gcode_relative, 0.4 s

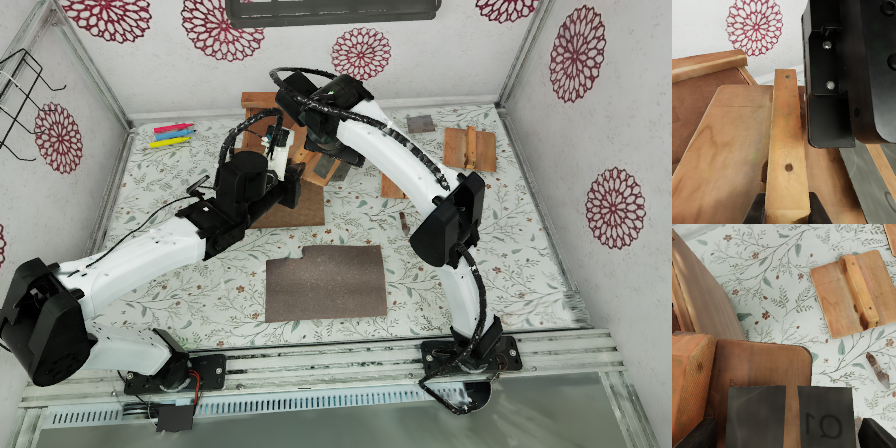R 381 -64 251, 53 -19 -83, -42 -91 -6, 76. L 337 33 249, 81 -47 -34, -50 -87 1, 19. Camera -186 -29 861, 53 -2 -85, -6 -100 -2

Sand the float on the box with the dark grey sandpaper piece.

T1 G91 G1 X0.0 Y0.0 Z0.0 A0.0 B0.0 C0.0 S77.3
T2 G91 G1 X0.2 Y0.5 Z0.2 A0.1 B0.2 C0.0 S0.0
